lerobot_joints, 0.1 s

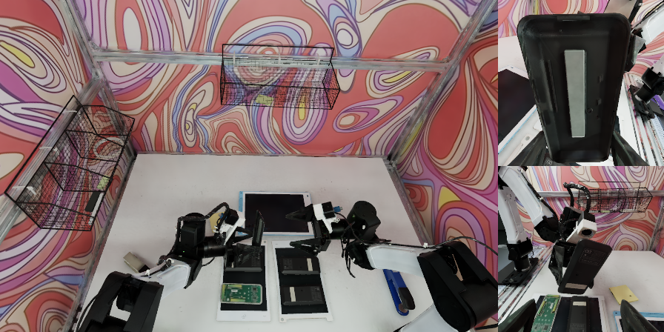R joints 20 95 36 59 -71 1, 278 -39 214, 0 100 0, 100 0 -1, 80. L joints -17 85 28 35 61 0, 269 69 162, 17 -97 -18, -92 -23 33, 58. Camera -87 114 894, 66 -4 -75, -3 -100 3
{"right_j1.pos": 20.3, "right_j2.pos": 94.6, "right_j3.pos": 36.2, "right_j4.pos": 59.4, "right_j5.pos": -70.7, "right_j6.pos": 1.2, "right_grip.pos": 88, "left_j1.pos": -17.4, "left_j2.pos": 84.5, "left_j3.pos": 28.4, "left_j4.pos": 34.6, "left_j5.pos": 61.3, "left_j6.pos": 0.1, "left_grip.pos": 64}

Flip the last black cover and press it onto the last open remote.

{"right_j1.pos": 20.3, "right_j2.pos": 94.6, "right_j3.pos": 36.2, "right_j4.pos": 59.4, "right_j5.pos": -70.7, "right_j6.pos": 1.2, "right_grip.pos": 89, "left_j1.pos": -21.3, "left_j2.pos": 96.9, "left_j3.pos": 33.6, "left_j4.pos": 59.9, "left_j5.pos": 67.7, "left_j6.pos": 1.4, "left_grip.pos": 20}
